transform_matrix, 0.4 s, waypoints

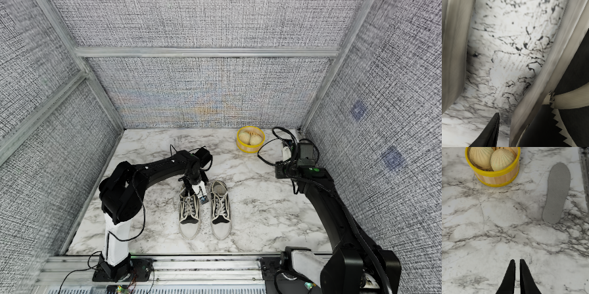R 342 -314 175, 63 3 -77, 3 -100 -1, 4. L 323 50 26, 3 -7 -100, -42 90 -7, 31. Camera -59 -53 800, 64 -1 -77, -1 -100 0
right matrix: 0.774 0.028 0.633 0.342 0.014 -1.000 0.026 -0.314 0.634 -0.011 -0.774 0.175; gripper: 0.004
left matrix: -0.907 -0.421 0.027 0.323 -0.422 0.904 -0.069 0.050 0.005 -0.074 -0.997 0.026; gripper: 0.031

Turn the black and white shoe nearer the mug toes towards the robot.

right matrix: 0.846 0.022 0.533 0.326 0.016 -1.000 0.017 -0.253 0.533 -0.006 -0.846 0.171; gripper: 0.003
left matrix: -0.909 -0.415 0.028 0.315 -0.416 0.907 -0.066 0.050 0.003 -0.072 -0.997 0.101; gripper: 0.033
